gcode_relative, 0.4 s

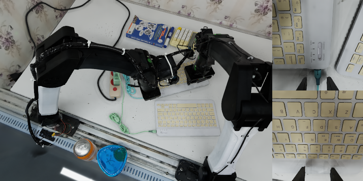R 358 -176 28, -1 -1 -100, 60 -80 0, 40. L 240 -23 21, 10 -14 -98, -81 -59 0, 28. Camera -82 -77 722, 41 15 -90, 35 -94 0

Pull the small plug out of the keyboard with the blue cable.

T1 G91 G1 X-0.3 Y-0.1 Z-8.9 A0.0 B-0.1 C0.0 S40.1
T2 G91 G1 X1.6 Y-1.4 Z-5.4 A-0.1 B-0.1 C0.0 S27.5
